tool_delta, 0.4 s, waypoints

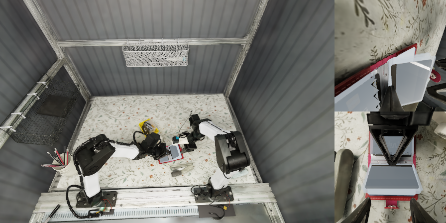R 76 831 388, -54 83 -13, -24 0 97, 54. L 0 872 373, 73 67 16, 65 -74 15, 0. Camera 886, -1 78 63, 100 1 0

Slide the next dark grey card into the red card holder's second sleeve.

R502501502500500500501 L500496508502500499501
